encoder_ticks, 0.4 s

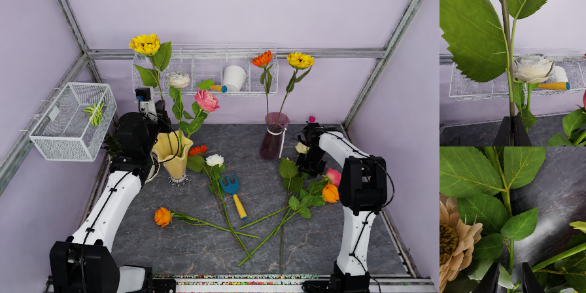R joints 3 125 100 -66 0 30, 415 -282 39, -1 0 -100, -46 -89 0, 27. L joints -6 76 65 12 3 -2, 446 247 392, 99 -16 2, -16 -99 4, 1. Camera -139 64 889, 64 0 -77, 0 -100 0
2081,3465,3185,1300,2053,2389,27,1982,2908,2791,2181,2079,2027,1

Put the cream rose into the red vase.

2078,3475,3146,1342,2047,2383,26,1989,2934,2752,2226,2084,2012,0
